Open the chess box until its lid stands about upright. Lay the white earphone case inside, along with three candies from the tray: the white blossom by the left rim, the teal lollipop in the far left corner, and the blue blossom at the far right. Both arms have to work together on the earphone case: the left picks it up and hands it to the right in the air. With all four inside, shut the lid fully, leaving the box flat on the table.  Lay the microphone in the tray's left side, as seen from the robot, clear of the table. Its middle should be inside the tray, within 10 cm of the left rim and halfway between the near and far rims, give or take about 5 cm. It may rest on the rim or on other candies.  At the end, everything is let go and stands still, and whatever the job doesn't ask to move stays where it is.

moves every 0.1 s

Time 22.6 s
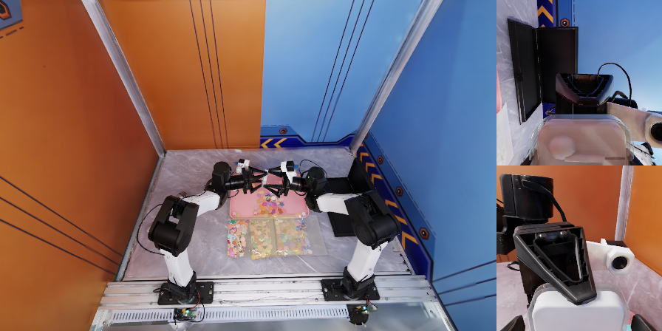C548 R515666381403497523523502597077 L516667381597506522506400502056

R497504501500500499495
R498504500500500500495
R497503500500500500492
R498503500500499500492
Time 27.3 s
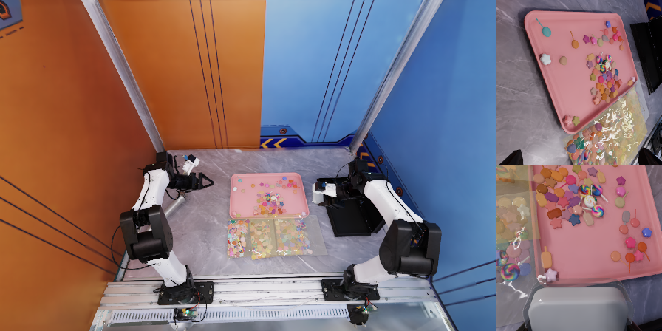C548 R573686368445579528512474596059 L452676379571563532571437469081

R546526477494500472500 L454529488500505520500
R547526477494500472500 L454528488500504520500
R547529475493500472500 L454528488500504520500
R547531473492500473500 L454527488501504520500
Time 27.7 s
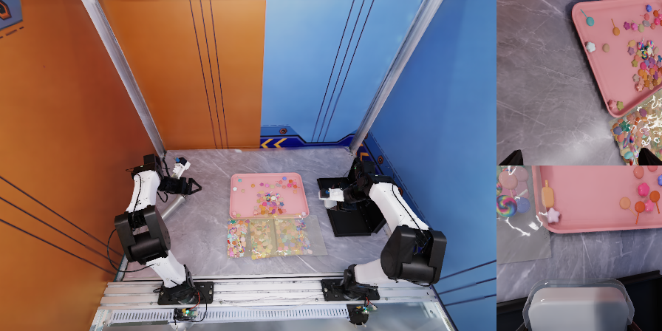C548 R586690365470590530505470595059 L437681378556574536582455464081

R547532473492501473500 L454526488501504520500
R546531475493501472500 L454526488501504520500
R545531477494501471500 L454526488502504520500
R538535482491500478500 L455526488502504519500
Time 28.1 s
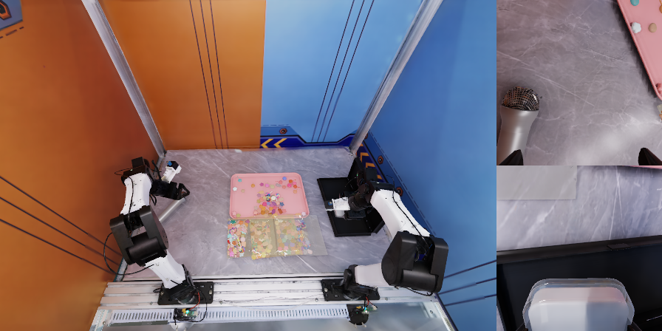C548 R599697359495596527498472596059 L422685376541582540589475461081

R532539485487500485500 L455524488503504520500
R521547489481500493500 L456525489503504519500
R511555488477500499500 L457527490503504519500
R504551487478500502500 L463535491501504513500
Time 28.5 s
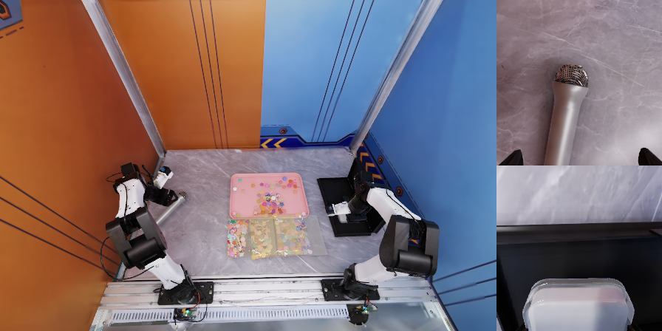C548 R605709358503599514495486599059 L408690375525586544591495459081

R502539488482500502500 L469542493499503507500
R501525491487500502500 L480537494498503503500
R501519492490500502500 L489534495496502500500
R500514491492501501500 L498527494495502498500
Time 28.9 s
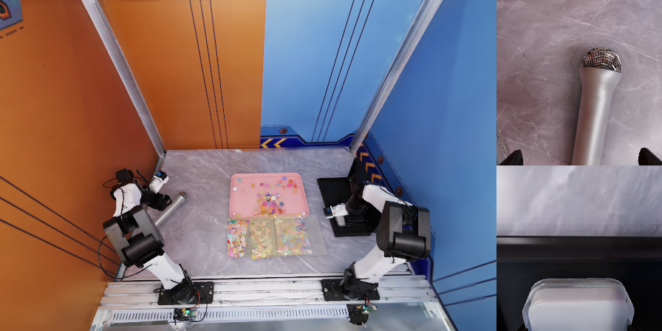C548 R605716359502600506495495600059 L400696375520586547590503457081

R500512489492501501500 L501521493495501497500
R499510489493501501514 L502521491494501496500
R499510489493501501514 L503521490494500496500
R499509488493501501509 L504521490493500496500
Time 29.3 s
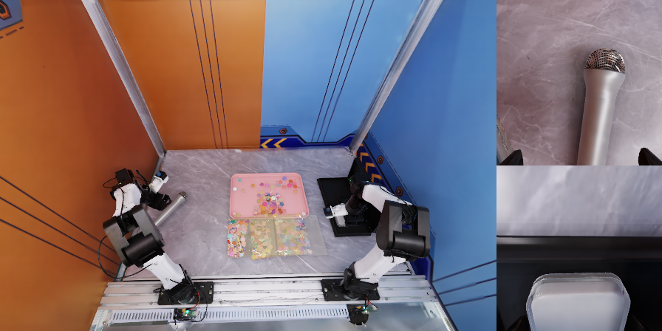C548 R606716359502600505495495600071 L400696375519586547590504456081

R499509488493501501500 L504521490493500495500
R499493489499501500500 L504519490494500496500
R499476490506501498500 L503512492496500497500
R499465492511501497500 L503505495498500498500
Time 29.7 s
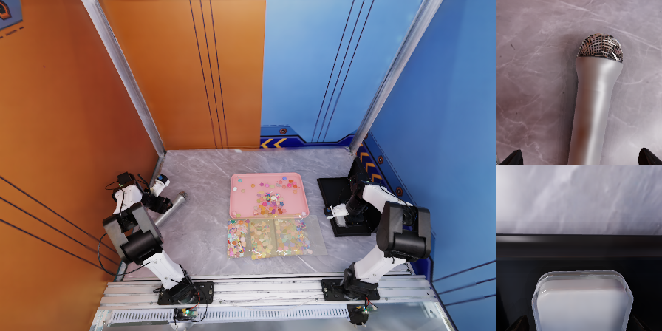C548 R606713358503600508495492600071 L400701373522587543590499456081

R494458495515501497500 L502500498
R488460497516501498500
R488476495510501500500
R476488499503501505500
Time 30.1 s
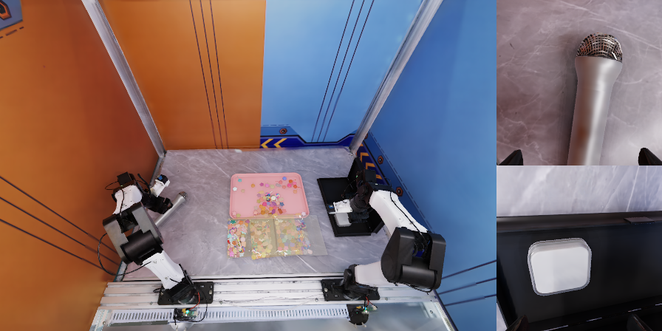C548 R604700359507596526495475597071 L400701373522588543590499456081

R466498504498501510500
R456501510496501513495
R453500516497502514495
R452499517498503514500
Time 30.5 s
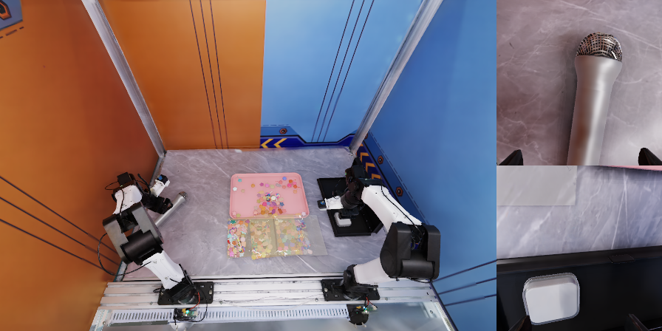C548 R593700363498597523496477597068 L400701373522588543590499457081

R452500516498503515495
R451500516497504515495
R451500517497504515500
R451499517497503516500
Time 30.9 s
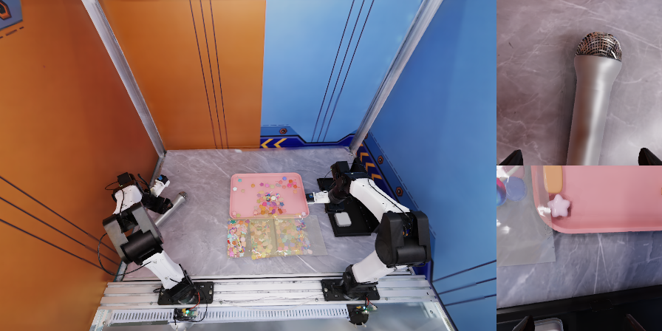C548 R579701369487597520499480598063 L401701373522588543590499457081

R451499517498503516500
R451498518498503516500
R449498519498503516495
R448498520498503516495
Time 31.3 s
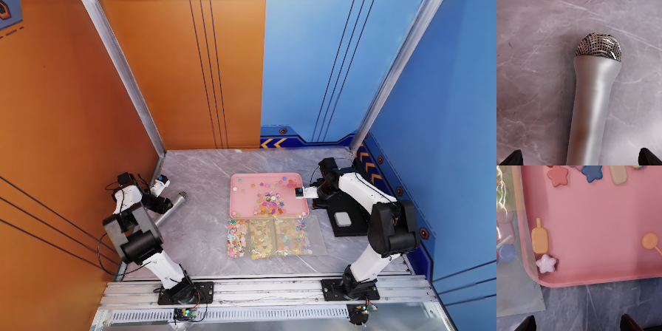C548 R566702373476596516503484599060 L401701373522587543590499456081

R449498520498503516494
R449497520498503516493
R449497521499502516494
R448496520499502517500
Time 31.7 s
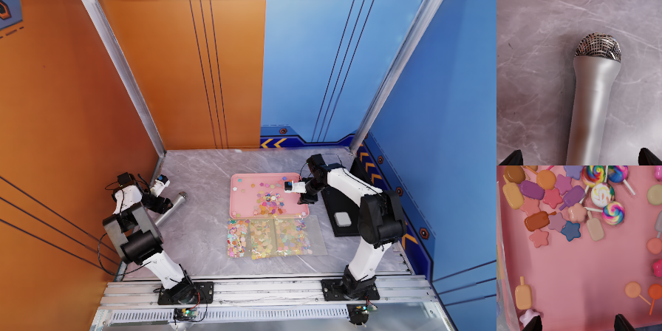C548 R552702379465593514506487599052 L401701373522587543590499456081

R448497520498502517500
R447496520498502517500
R447496520498502517500
R447496519498501517495
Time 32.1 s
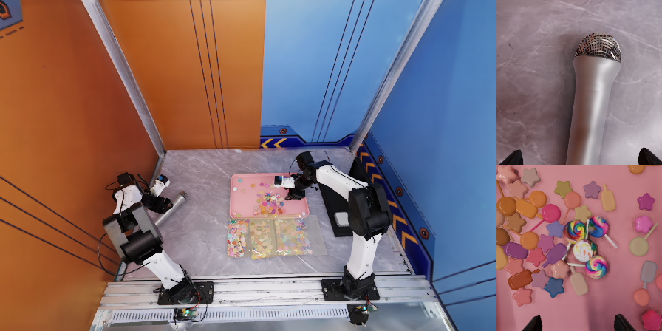C548 R539703385454588513509491599051 L401701373522587543590499456081

R447495519498501517495
R447495520498501517495
R447495520498501517493
R446495519498501517495
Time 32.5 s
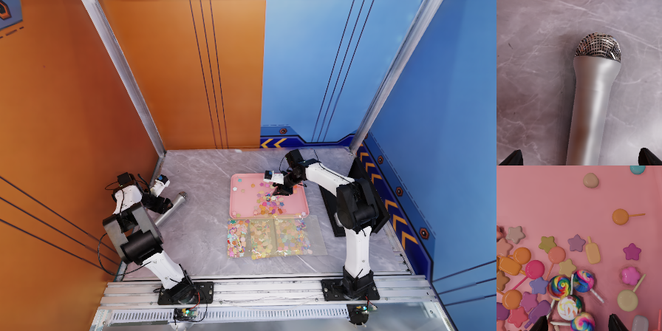C548 R525704391444582511512494599043 L401701373522587543590499456081

R447494519498501517500
R447495518498501517500
R447494518498500517500
R447495518498500517500
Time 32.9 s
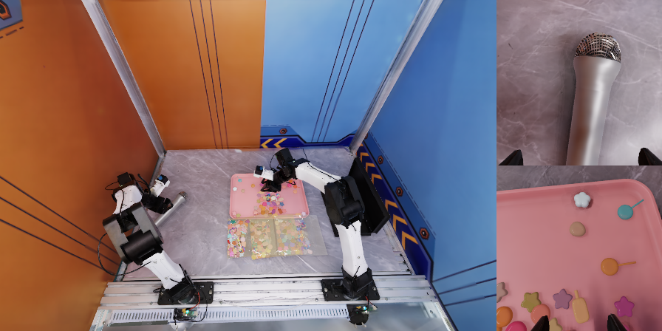C548 R511705397435575511514498599042 L401701373522587543590499456081

R447499516498500515495
R451503512498500512495
R457504509499499509500
R463504507499499507500
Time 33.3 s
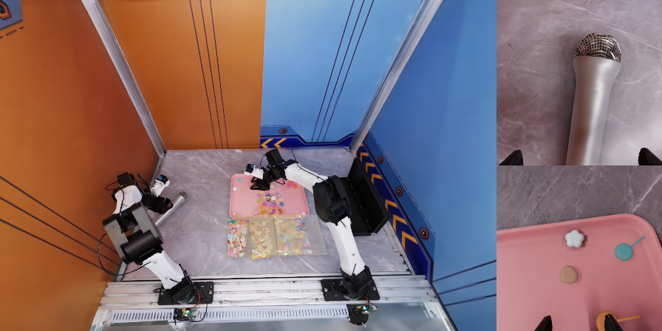C548 R499707401429570510515501599038 L401701373522587543590499456081

R474500505500499506500
R478500504501499505500
R480501502501499505500
R479502503501499505500
